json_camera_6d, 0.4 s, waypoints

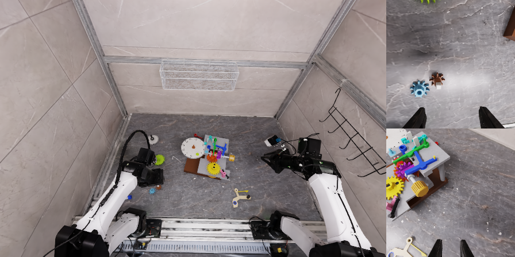R 334 134 725, -46 -1 89, 80 -45 41, 20. L -174 254 760, 19 45 87, 97 -19 -12, 57. Camera 849, 3 -65 -76
{"right": {"position": [0.334, 0.134, 0.725], "rotation": [-0.391, -0.895, -0.217, 0.797, -0.447, 0.406], "gripper": 0.020}, "left": {"position": [-0.174, 0.254, 0.760], "rotation": [-0.116, -0.869, 0.481, 0.974, -0.194, -0.116], "gripper": 0.057}}

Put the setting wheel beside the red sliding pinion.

{"right": {"position": [0.334, 0.134, 0.725], "rotation": [-0.390, -0.895, -0.217, 0.797, -0.446, 0.408], "gripper": 0.020}, "left": {"position": [-0.193, 0.272, 0.761], "rotation": [-0.469, -0.730, 0.497, 0.875, -0.461, 0.148], "gripper": 0.057}}
